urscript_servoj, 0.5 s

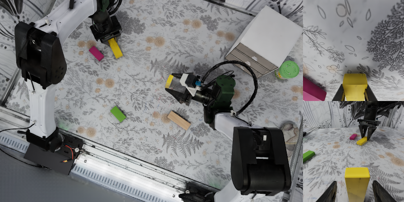R joints 19 122 49 47 -64 -23, 349 -28 62, 8 98 -18, 100 -8 -1, 58. L joints -4 138 115 -74 9 -50, 439 254 19, -11 -12 -99, 72 -69 0, 29. Camera 159 -21 768, 14 6 -99, 35 -94 0
servoj([0.3277, 2.1315, 0.8487, 0.8252, -1.1246, -0.4025]) # right
rq_move(97) # right
servoj([-0.0631, 2.4086, 2.0148, -1.2959, 0.1653, -0.8666]) # left
rq_move(177) # left

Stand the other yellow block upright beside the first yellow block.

servoj([0.3041, 2.0134, 0.8539, 0.5152, -1.0863, -0.5764]) # right
rq_move(96) # right
servoj([-0.0816, 2.3619, 2.0105, -1.3159, 0.1390, -0.8455]) # left
rq_move(210) # left
